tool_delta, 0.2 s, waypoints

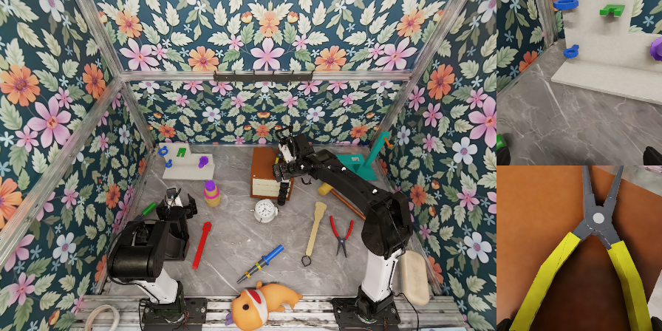R 144 722 574, -22 82 53, 93 0 38, 93. L -291 798 485, -32 25 92, 95 6 31, 93. Camera 889, 0 77 64, 100 1 0

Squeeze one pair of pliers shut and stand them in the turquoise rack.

R498499496500499499501 L500500500
